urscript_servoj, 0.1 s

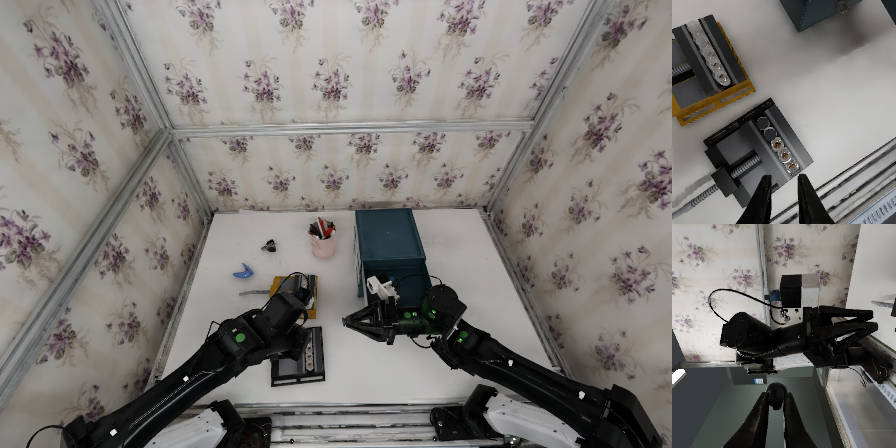R joints 40 59 32 25 -46 92, 154 -2 291, 4 100 0, -3 0 -100, 10. L joints -46 59 51 -51 -1 -17, 181 118 163, 38 -34 -86, -51 -85 11, 17. Camera -114 34 904, 66 -2 -75, -5 -100 -2
servoj([0.7042, 1.0352, 0.5649, 0.4441, -0.8115, 1.6037]) # right
rq_move(225) # right
servoj([-0.8116, 1.0373, 0.8929, -0.8897, -0.0246, -0.2910]) # left
rq_move(204) # left

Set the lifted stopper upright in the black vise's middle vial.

rq_move(255) # right
servoj([-0.7207, 0.7247, 0.6702, -0.5454, 0.2464, -0.0987]) # left
rq_move(167) # left
